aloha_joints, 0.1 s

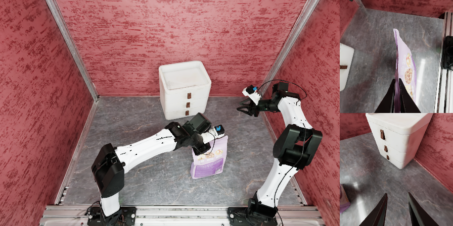R joints -18 117 107 -59 -53 -65, 475 -320 212, 45 69 -57, 84 -54 1, 42. L joints -56 103 92 -40 8 16, 251 -109 200, 23 -58 -78, -96 -28 -7, 11. Camera -123 60 879, 64 -1 -77, 0 -100 1
[-0.978, 1.806, 1.597, -0.693, 0.136, 0.278, 0.12, -0.318, 2.050, 1.872, -1.032, -0.930, -1.140, 0.46]

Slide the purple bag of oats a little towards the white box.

[-0.966, 1.829, 1.608, -0.654, 0.132, 0.310, 0.00, -0.318, 2.050, 1.872, -1.032, -0.930, -1.140, 0.46]
